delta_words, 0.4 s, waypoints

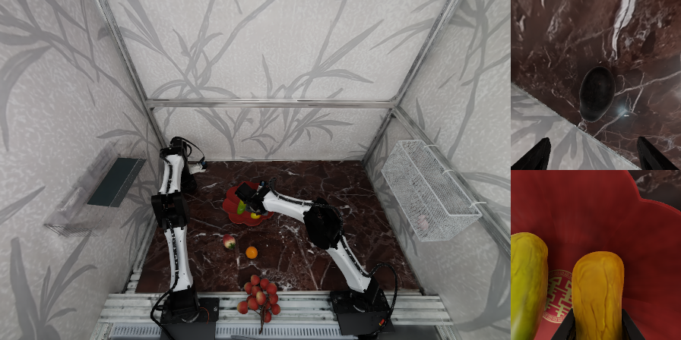R 12 866 541, 4 87 49, 97 8 -23, 35. L -345 797 648, -16 97 21, 53 26 -80, 79. Camera 907, 0 74 67, 100 0 0

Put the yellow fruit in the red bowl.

R up 11 near 2 tipaway 1 open 16 L left 3 down 11 away 2 tipaway 0 open 1
